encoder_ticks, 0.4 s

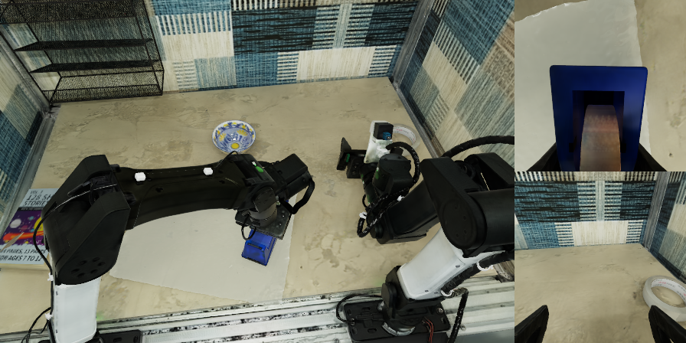R joints 1 89 11 72 7 2, 365 -322 123, 99 -12 -12, -12 -99 -2, 92. L joints -63 115 87 -49 -9 -34, 214 -67 53, 22 -11 -97, -47 -88 -1, 56. Camera -136 -15 718, 60 -6 -80, -11 -99 -1
2056,3060,2172,2868,2123,2072,92,1330,3355,3034,1486,1942,1656,56

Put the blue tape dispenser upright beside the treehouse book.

2056,3060,2172,2868,2123,2072,92,1330,3329,3124,1379,1942,1659,16
